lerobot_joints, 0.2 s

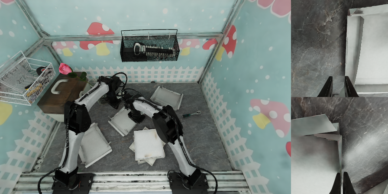R joints 40 132 107 -65 0 79, 341 -22 24, -1 0 -100, -65 -76 1, 4. L joints -22 138 129 -81 0 19, 434 136 71, -2 1 -100, -64 -77 0, 17. Camera -53 -79 796, 62 0 -78, 0 -100 0
{"right_j1.pos": 40.1, "right_j2.pos": 132.4, "right_j3.pos": 106.8, "right_j4.pos": -64.8, "right_j5.pos": -0.5, "right_j6.pos": 79.0, "right_grip.pos": 4, "left_j1.pos": -21.7, "left_j2.pos": 138.3, "left_j3.pos": 128.6, "left_j4.pos": -80.8, "left_j5.pos": 0.0, "left_j6.pos": 18.8, "left_grip.pos": 18}

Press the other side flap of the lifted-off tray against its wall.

{"right_j1.pos": 40.1, "right_j2.pos": 132.0, "right_j3.pos": 107.5, "right_j4.pos": -65.8, "right_j5.pos": -0.6, "right_j6.pos": 78.4, "right_grip.pos": 0, "left_j1.pos": -21.5, "left_j2.pos": 137.5, "left_j3.pos": 124.3, "left_j4.pos": -77.3, "left_j5.pos": -0.1, "left_j6.pos": 18.6, "left_grip.pos": 18}
